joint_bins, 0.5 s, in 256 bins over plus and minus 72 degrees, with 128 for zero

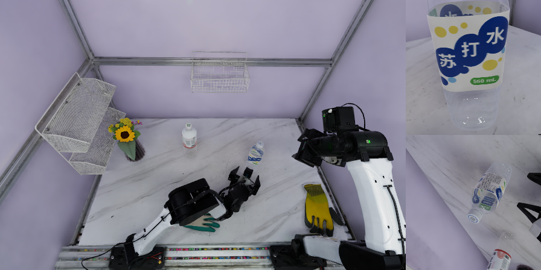R joints 2 73 97 -80 -5 117, 278 -277 332, 54 12 -83, -79 42 -45, 57. L joints -64 137 65 62 -35 -3, 327 -156 67, 87 -48 -13, -49 -87 -3, 93. Camera -114 67 882, 64 -2 -77, -1 -100 1

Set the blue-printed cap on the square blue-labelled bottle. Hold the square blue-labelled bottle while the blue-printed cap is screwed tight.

128 128 128 128 128 128 157 127 127 126 129 128 128 255
